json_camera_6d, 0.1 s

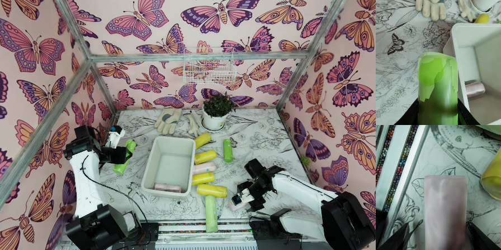R 263 363 810, -31 73 61, -40 -68 61, 73. L -270 129 753, 36 16 92, 93 5 -38, 42. Camera 883, -1 -63 -77
{"right": {"position": [0.263, 0.363, 0.810], "rotation": [-0.861, 0.052, -0.505, -0.400, -0.682, 0.612], "gripper": 0.073}, "left": {"position": [-0.270, 0.129, 0.753], "rotation": [0.103, -0.986, 0.134, 0.926, 0.046, -0.375], "gripper": 0.042}}

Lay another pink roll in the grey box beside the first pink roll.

{"right": {"position": [0.260, 0.357, 0.816], "rotation": [-0.860, 0.067, -0.506, -0.400, -0.703, 0.587], "gripper": 0.073}, "left": {"position": [-0.270, 0.129, 0.753], "rotation": [0.103, -0.986, 0.133, 0.926, 0.047, -0.376], "gripper": 0.020}}
